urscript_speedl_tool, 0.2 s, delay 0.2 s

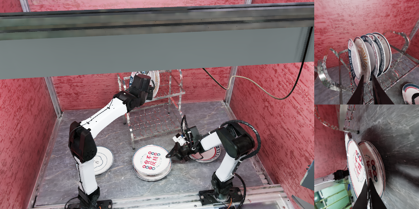R 56 1012 866, -83 55 8, 56 83 10, 5. L -65 680 1025, 8 31 95, 99 8 -11, 17. Camera 1076, 0 61 79, 100 0 0

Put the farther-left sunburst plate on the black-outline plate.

speedl(in_tool([-0.005, 0.012, 0.008, 0.00, 0.00, 0.00]), a=5) # right
rq_move(255) # right
speedl(in_tool([-0.001, -0.006, 0.024, 0.05, 0.01, 0.01]), a=5) # left
rq_move(210) # left
